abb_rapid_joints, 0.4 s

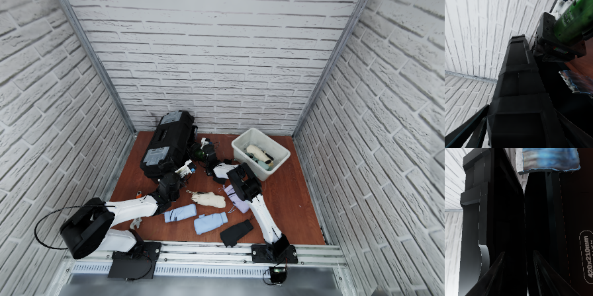R joints 37 143 97 44 -17 89, 514 145 136, 59 81 -4, -2 -4 -100, 44. L joints -39 79 29 40 -52 63, 353 183 205, 97 22 -12, -4 -34 -94, 82. Camera -120 -50 915, 63 -1 -78, 2 -100 3
T_ROB_R: MoveAbsJ [37.4,143.1,96.9,44.3,-17.1,88.8], vmax, fine, tool0;
T_ROB_R: g_MoveTo 44.1;
T_ROB_L: MoveAbsJ [-38.7,79.4,29.4,39.6,-51.8,62.9], vmax, fine, tool0;
T_ROB_L: g_MoveTo 81.5;

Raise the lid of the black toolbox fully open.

T_ROB_R: MoveAbsJ [37.4,144.0,96.1,41.9,-17.6,88.2], vmax, fine, tool0;
T_ROB_R: g_MoveTo 45.5;
T_ROB_L: MoveAbsJ [-28.7,65.2,35.2,15.9,-36.2,45.6], vmax, fine, tool0;
T_ROB_L: g_MoveTo 40.8;
